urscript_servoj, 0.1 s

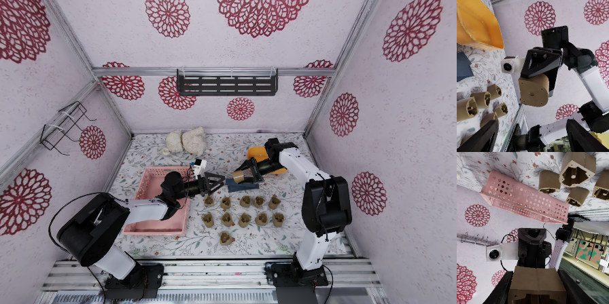R joints 9 108 85 -64 -66 75, 324 -91 186, -13 90 -42, -92 -27 -29, 45. L joints -31 98 37 60 43 -76, 298 -15 193, 26 -97 -2, -23 -8 97, 71. Camera -52 -41 799, 64 -1 -77, -1 -100 0
servoj([0.1652, 1.8888, 1.4783, -1.1179, -1.1522, 1.3032]) # right
rq_move(124) # right
servoj([-0.5481, 1.7113, 0.6403, 1.0433, 0.7542, -1.3221]) # left
rq_move(48) # left

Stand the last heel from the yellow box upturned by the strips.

servoj([0.1784, 1.8854, 1.4345, -1.0675, -1.2391, 1.3723]) # right
rq_move(169) # right
rq_move(46) # left
